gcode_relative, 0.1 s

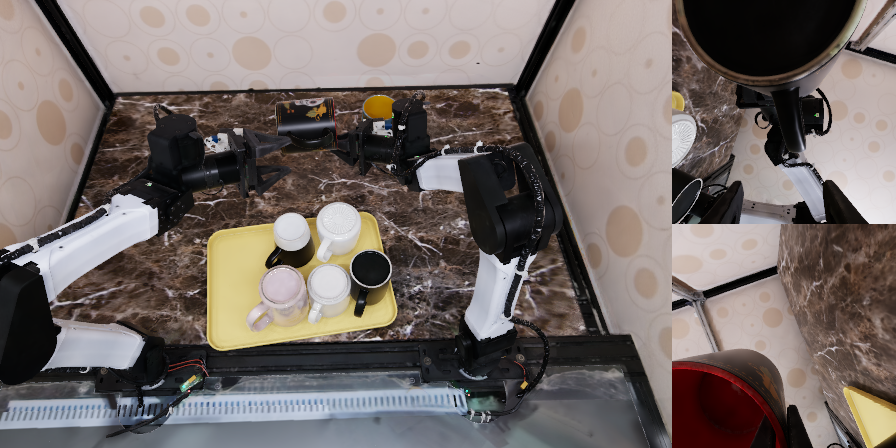R 422 -43 154, 38 90 -23, -36 -9 -93, 9. L 314 40 245, 40 -89 -21, 32 -8 94, 53. Camera -167 -45 821, 51 -1 -86, -3 -100 -1

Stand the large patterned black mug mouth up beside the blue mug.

T1 G91 G1 X4.4 Y-16.3 Z0.9 A-3.3 B-1.1 C0.1 S0.0
T2 G91 G1 X-16.6 Y4.4 Z0.0 A2.7 B-5.5 C-3.1 S54.1
